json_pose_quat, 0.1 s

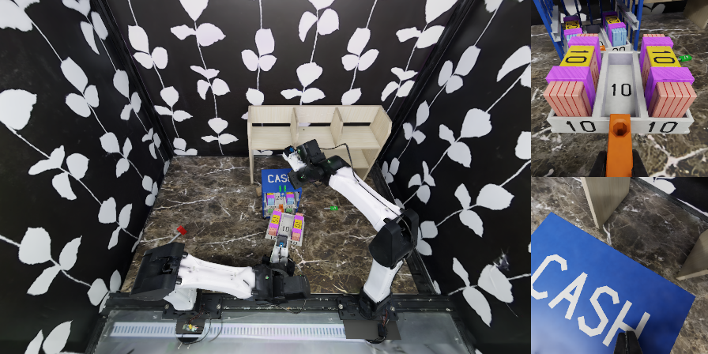R 412 -51 221, 49 34 -80, 57 -82 0, 2. L 153 -3 150, 87 -20 -45, -22 -98 0, 16. Camera -134 55 883, 64 0 -77, 1 -100 1
{"right": {"position": [0.412, -0.051, 0.221], "rotation": [0.093, -0.904, -0.286, -0.302], "gripper": 0.002}, "left": {"position": [0.153, -0.003, 0.150], "rotation": [0.060, 0.845, -0.094, 0.523], "gripper": 0.016}}

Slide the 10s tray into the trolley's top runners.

{"right": {"position": [0.411, -0.054, 0.216], "rotation": [0.090, -0.909, -0.283, -0.291], "gripper": 0.003}, "left": {"position": [0.169, 0.000, 0.165], "rotation": [0.044, 0.827, -0.059, 0.558], "gripper": 0.000}}
